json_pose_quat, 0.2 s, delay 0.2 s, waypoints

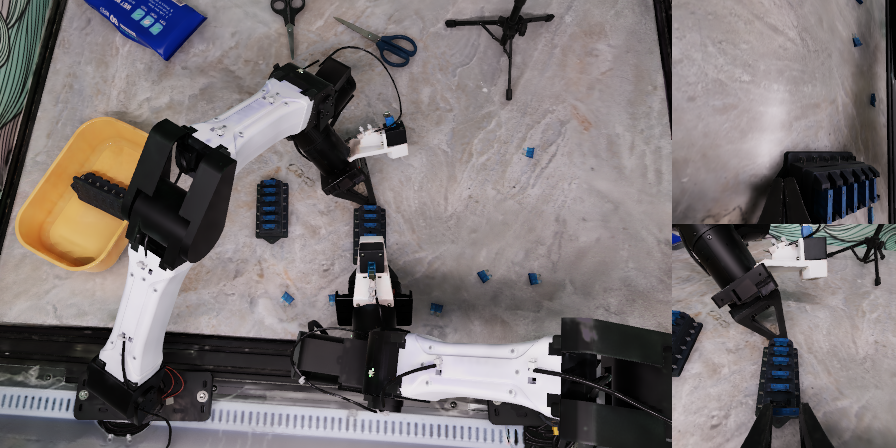R 187 -35 83, 90 -2 -44, 0 -100 5, 17. L 306 -31 18, -44 -57 -69, -81 -9 58, 0. Camera -2 -5 845, 31 3 -95, 1 -100 -3
{"right": {"position": [0.187, -0.035, 0.083], "rotation": [0.022, 0.848, 0.015, 0.529], "gripper": 0.017}, "left": {"position": [0.306, -0.031, 0.018], "rotation": [0.391, 0.738, -0.549, -0.006], "gripper": 0.000}}

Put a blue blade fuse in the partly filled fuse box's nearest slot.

{"right": {"position": [0.200, -0.030, 0.083], "rotation": [0.013, 0.832, -0.003, 0.554], "gripper": 0.002}, "left": {"position": [0.307, -0.022, -0.001], "rotation": [0.359, 0.748, -0.558, -0.018]}}
